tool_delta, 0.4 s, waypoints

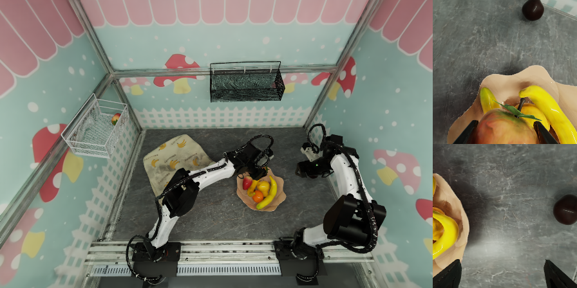R 412 734 431, -12 95 29, 98 6 20, 81. L 217 768 459, 65 71 25, 42 -7 -91, 52. Camera 903, -1 77 63, 100 1 0

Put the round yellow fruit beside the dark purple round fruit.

R505452504496482563501 L489465384517506493495
